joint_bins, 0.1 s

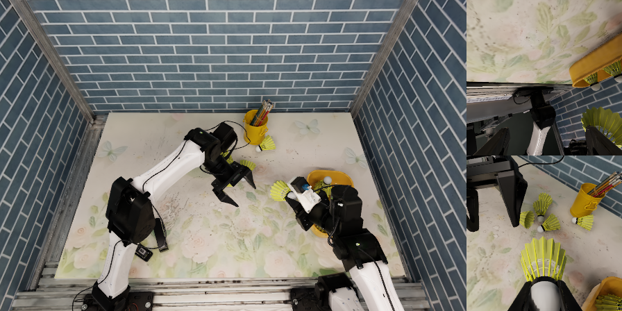R joints 8 38 36 -31 -23 -26, 240 -206 210, 72 49 -50, 64 -75 18, 25. L joints -40 125 117 -73 44 -77, 277 -70 163, -36 -60 -71, 63 -72 29, 73. Camera -107 -22 926, 57 -2 -82, -2 -100 1

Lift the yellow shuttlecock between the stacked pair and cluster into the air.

116 136 137 119 125 125 49 132 128 131 124 124 145 200
